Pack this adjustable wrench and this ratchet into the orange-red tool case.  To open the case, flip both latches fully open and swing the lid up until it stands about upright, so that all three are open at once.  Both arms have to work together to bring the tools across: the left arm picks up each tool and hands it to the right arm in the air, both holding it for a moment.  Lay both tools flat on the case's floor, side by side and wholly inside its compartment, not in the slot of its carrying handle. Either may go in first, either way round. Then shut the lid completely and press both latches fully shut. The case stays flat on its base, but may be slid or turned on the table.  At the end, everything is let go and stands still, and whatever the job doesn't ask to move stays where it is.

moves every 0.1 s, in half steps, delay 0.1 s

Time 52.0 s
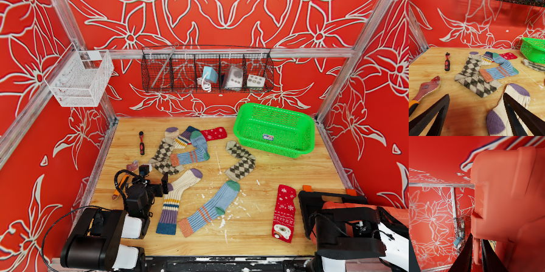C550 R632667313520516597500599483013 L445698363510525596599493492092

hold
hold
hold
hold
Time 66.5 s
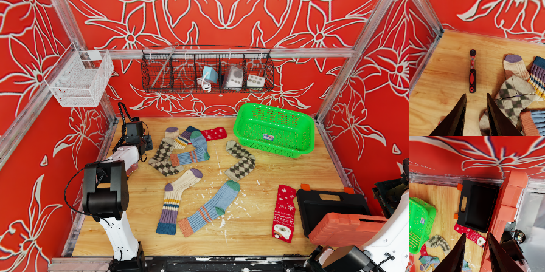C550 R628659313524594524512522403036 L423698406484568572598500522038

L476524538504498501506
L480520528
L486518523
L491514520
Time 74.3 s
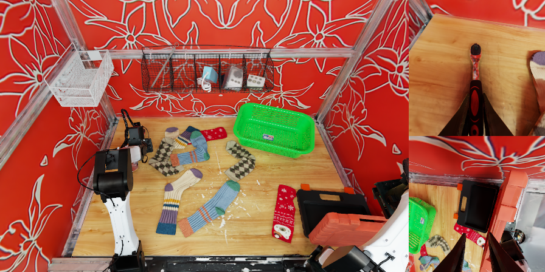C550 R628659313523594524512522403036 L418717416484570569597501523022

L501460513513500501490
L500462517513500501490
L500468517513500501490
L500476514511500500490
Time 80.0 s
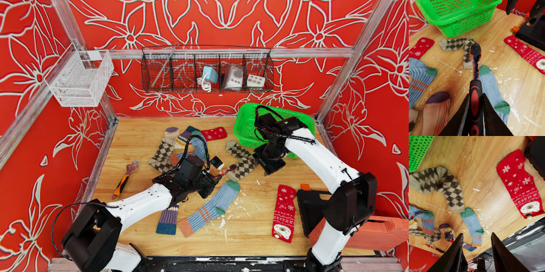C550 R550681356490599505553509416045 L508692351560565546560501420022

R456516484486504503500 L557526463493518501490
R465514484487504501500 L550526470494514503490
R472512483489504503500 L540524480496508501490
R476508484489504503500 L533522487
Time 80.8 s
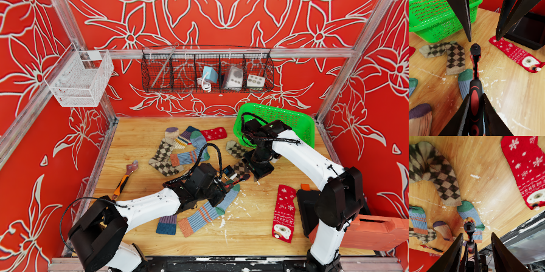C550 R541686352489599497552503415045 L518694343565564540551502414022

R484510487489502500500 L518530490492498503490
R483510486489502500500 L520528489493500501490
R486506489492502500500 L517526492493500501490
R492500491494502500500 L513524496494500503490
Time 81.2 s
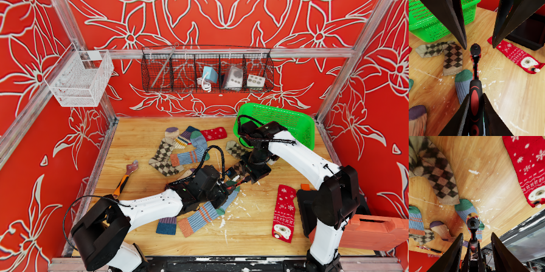C550 R538688351489599494552501415045 L520695342565564540551502414022

R497496494 L508526497493500504490
R499496496 L507526499493500504490
R499496496 L507524496493500504490
R499496496 L507524496493500504490
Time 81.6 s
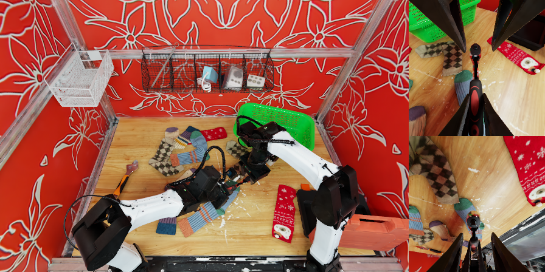C550 R538688350489599494552500414045 L521695342565565541552502414022

R499498496 L507518496
R500500494 L506508500
R501500496 L504500501
L504494501
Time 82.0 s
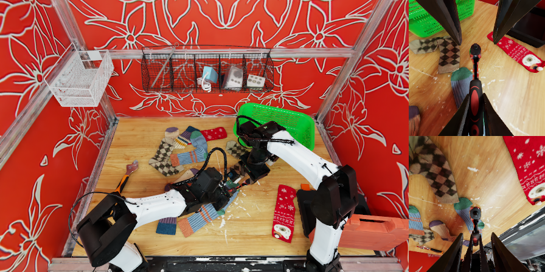C550 R538688350489599492551499414045 L521699341563567539552500414022

L503494503
L503494503
L501494501
L501498501
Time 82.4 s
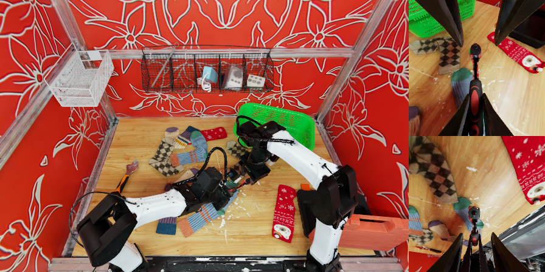C550 R538688350489599492551499414045 L522698341563567539552500415022

hold
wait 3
R490518499
R483532497
R479544496
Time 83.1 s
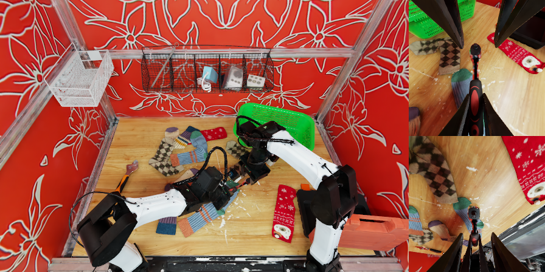C550 R537688350489599492551499414045 L522698341564567539552500415022

R482548496
R486542500
R489534503
R489530503
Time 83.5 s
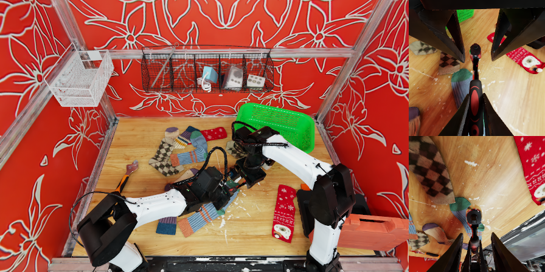C550 R535693349489599491552498414045 L522698341564567539552500415022

R490524501
R494526500
R497526500
R499530499
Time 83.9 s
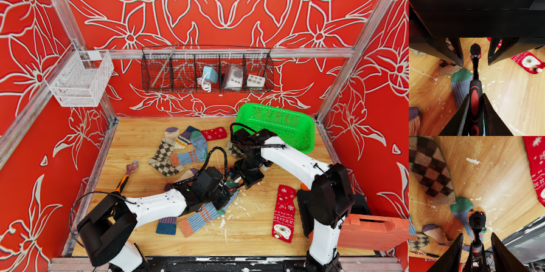C550 R534696349489599492551499414045 L522698341564567539552500415022

R499524499
R499518499
R499514499
R499512499500500500460
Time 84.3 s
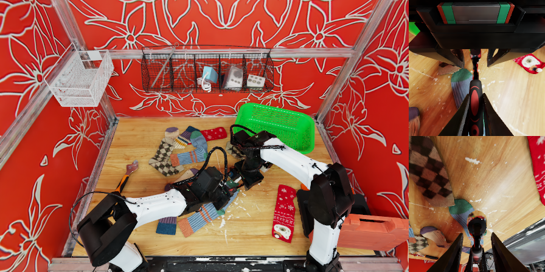C550 R534698349489599492551499414045 L522698341564567539552500414022

R500512497500500500460
R500512497500500500475
R500510497500500500483
R500506500500500500483 L501494501
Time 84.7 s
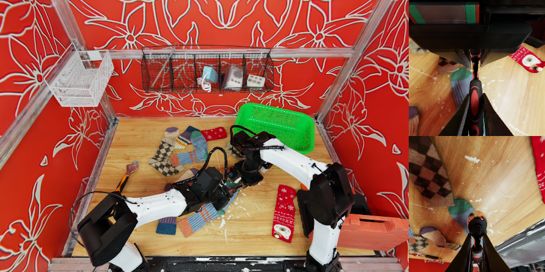C550 R534699349488599491551499414018 L521699341563568538552500414022

R501502501501500499483 L503492503
L503492503
L503492503
L503492503
L503492503
L503492503
L503492503
L503492503
L503492503
L503492503
L503492503
L503492503
L503492503
L503492503
L503494503
L503494503
L503494503
L503494503
L501494501
L501494501501500496527
L503494503501500496527
L503496500501500499522
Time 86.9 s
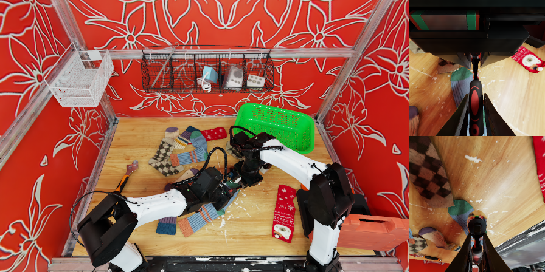C550 R534700349490599492551499414018 L522697342565565540552500415037

R493494499 L490524487491502508500
R489494497496500507490 L480544483487500516500
R489494497496500507490 L480548483487500516500
R492494497497500506490 L480546483487500516500
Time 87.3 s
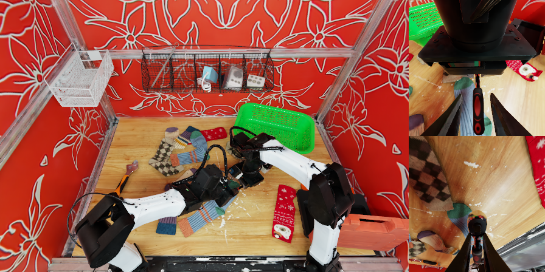C550 R535700349492599493551498414018 L524692343568560542552501414048

R493494499 L482542484489500514500
R494494500 L484538487490500513500
R496494501 L489530491493500510500
R499494501 L492522494494500506500
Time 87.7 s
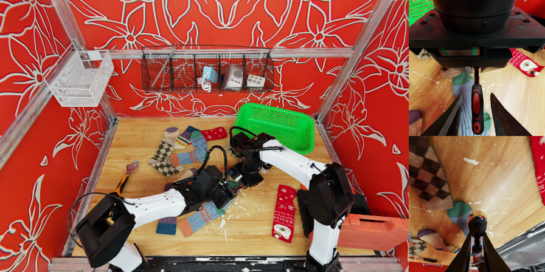C550 R534700349490599492551499414018 L523696342565565540552500414048

L494510497
hold
L503496500
L503496500
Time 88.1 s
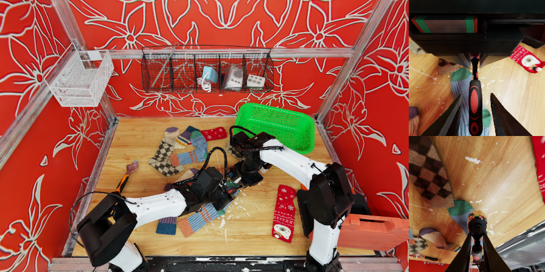C550 R534699349489599492551499414018 L522698341564567538552500414048

L503496500
L501496501
L501496501
L501496501
L501496501
L501496501
L501496501
L501496501
L501496501
L501496501
L501496501
hold
R520494511 L477486486
R537490523 L453476473
R542486526 L446470469
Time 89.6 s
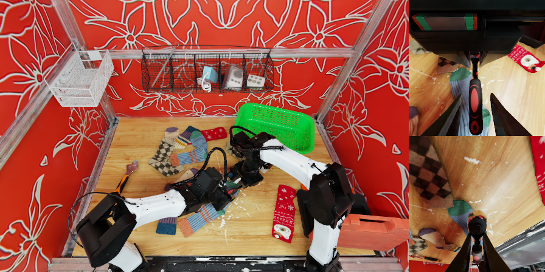C550 R535699349489599492551498414018 L521698340564567538551499414048

R555486521500502500490 L431472479500494500500
R564488513500502500490 L419488484500490503500
R565488506500502500490 L412504486496488507500
R574488495500508500490 L410510494496486507500
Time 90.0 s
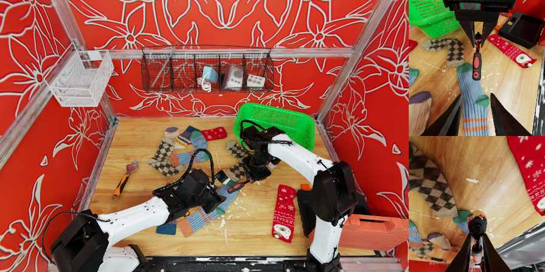C550 R543698354489599492547498412018 L510692337565563542555499416048

R581486482500512500490 L411512504496484507500
R585482475501516501490 L407518505496482507500
R586482476503518503490 L407518505496482507500
R586484476503518503490 L408516504494482506500
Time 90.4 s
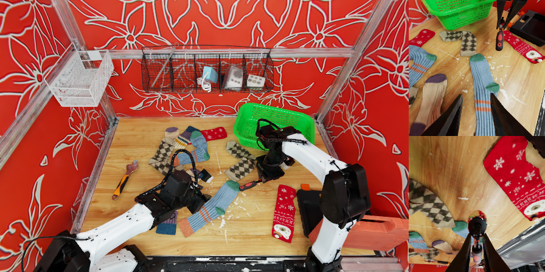C550 R556697354488599492539497408018 L496692338560564549564500423048

R585488478503516500490 L409516505496482504500
R584490479503516500490 L409516502494484506500
R582490478503516500490 L411518501494484506500
R581490476503516500490 L412516500494486506500
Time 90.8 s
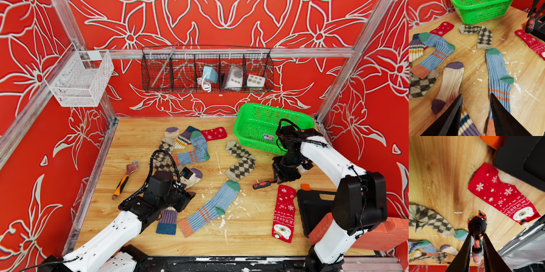C550 R570696352487599494527498404018 L481693341552564557574500432048

R582490475503516500490 L414518498493486504500
R582492475501516501490 L415520497494486503500
R581492473500516500490 L419520495494488503500
R579494472500516500490 L422518495494488503500
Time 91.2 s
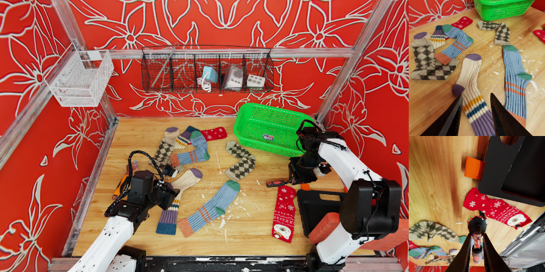C550 R584695351486599497514499401018 L465694344544564563582500443048

R578494471500516500490 L422514498494490503500
R578492471500516500490 L422514498494490500500
R578496468500516500490 L424514500494490500500
R576498466501516499490 L426512500496490499500
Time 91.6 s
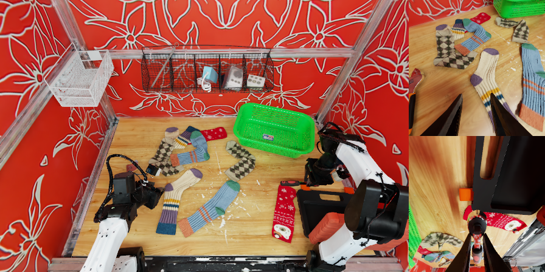C550 R598694349485599498501498400018 L449695346535564568589501454048

R575500465501514499490 L429508503496490499500
R569506459501508499490 L428502507499490499500
R565512458 L426496511500490500500
R561516456501494499490 L424490514503490500500
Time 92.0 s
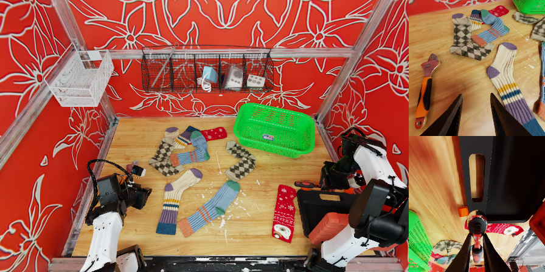C550 R611695345485599500489498401018 L436699346527567569594498465048

R561520456503492497490 L424488517504488501500
R561524456503490497490 L419490518504488501500
R560528458501490496490 L419488521506488503500
R548536463501490496490 L415490525507486501500
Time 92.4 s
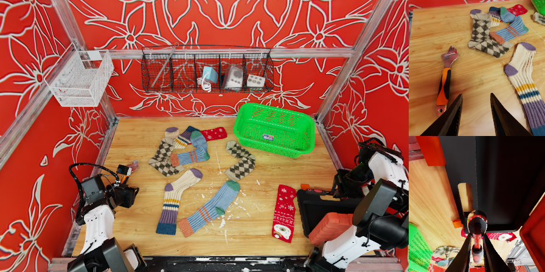C550 R622698338484599500488498401018 L422701348520568571597497475048

R540546469501490496490 L416492527508484503500
R530552473500490497490 L421494525506484503500
R520556483500492497490 L445512527506492503500
R513556490501492496490 L463524528507498504500
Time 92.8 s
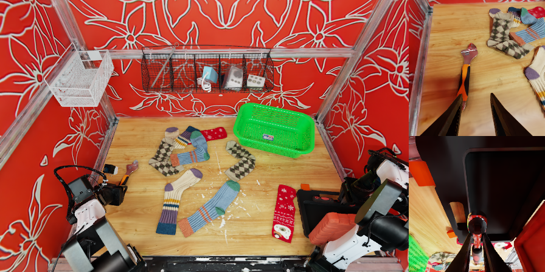C550 R628703334484599500489498401018 L409703350512568572599497486048

R507552496503494497490 L480530525506500503500
R507548496503496497490 L489518517506502503500
R507544496 L494506508
R504538496 L499498504
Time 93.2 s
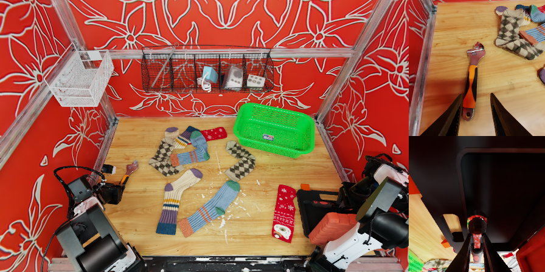C550 R629710333484599500491498400018 L406707353511567574599499487048

R501534496
R503530497 L504502499
R501528496 L504504499
R500530494 L506504497
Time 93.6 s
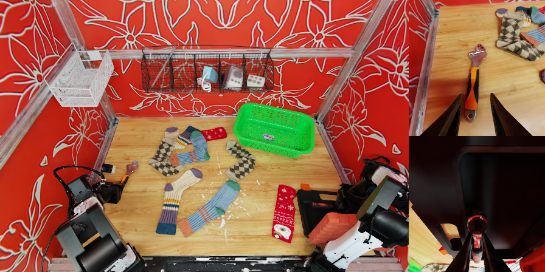C550 R629713333485599501491499400018 L405706354510566575599500486048

R499530493 L503504497
R497530492 L503504497
R499524493 L503504497
R499516493
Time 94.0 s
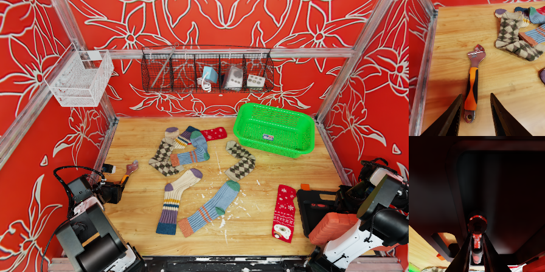C550 R629716333485599501491499400018 L406707354511565575599500485048

R499512493
R497512492
R496512490
R496510490
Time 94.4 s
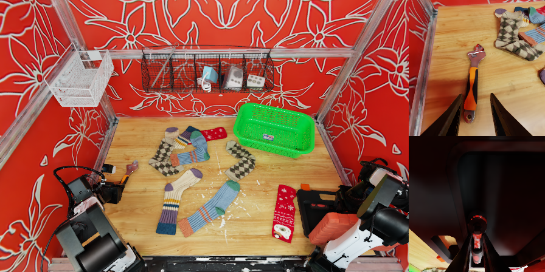C550 R629717334485599501491500400018 L406707354511566575599500485048

R496510490
R496510490
R497508492497498500506 L494516506500504500500
R499506493 L489532514500510500500
R497506494497498500514 L484542521501514501500
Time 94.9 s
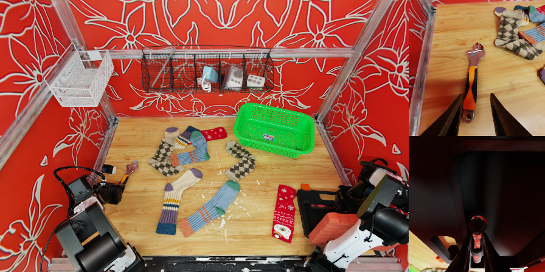C550 R629717333485599501492500400018 L406709353513567573599498485048

R499504496497498500508 L480536528506516506500
R500502497 L477512534511514509500
R503500503 L484508527508510509500
R500478503 L486500525511506509500
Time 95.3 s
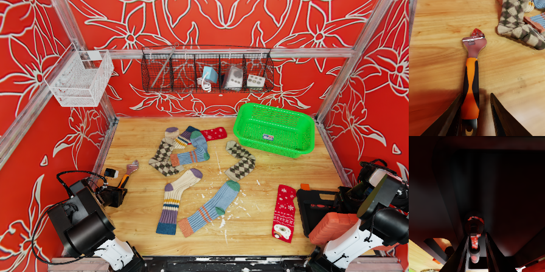C550 R629717332485599500493498400026 L405718354519568570598494479048

R500454503 L487504521508502509500
R501426507 L490504518506500506500
R501402513 L494504511
R499390513 L496502507
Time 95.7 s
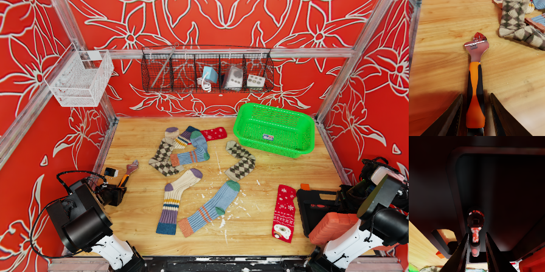C550 R630713333485599499493498400026 L404718357519566573597498477048

R474396514503500497505 L496502504
R452406517504498496505 L496504504
R435414520504498496500 L499504504
R426426525506498492508 L497502503
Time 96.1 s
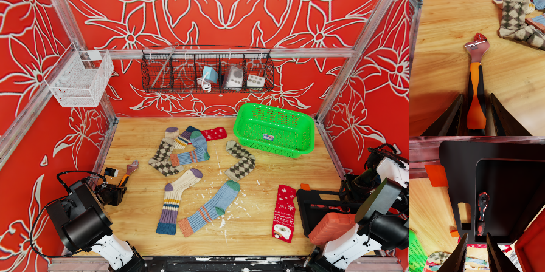C550 R628700337487599502495501400030 L404718357518565573597498477048

R425438529510500487508 L496502501
R425450529510502487505
R446460520509506489500
R459468515507508490509
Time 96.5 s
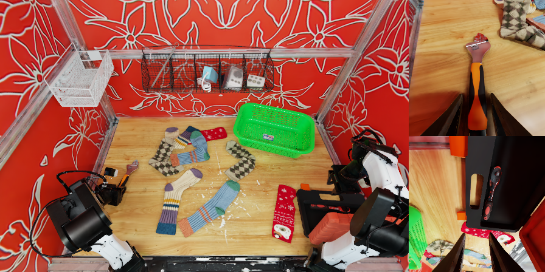C550 R615692343492599506501506400038 L403718357518565574597499477048

R467472513507508490509
R466472514509506489505
R470472513509504489500
R479474513509506489500
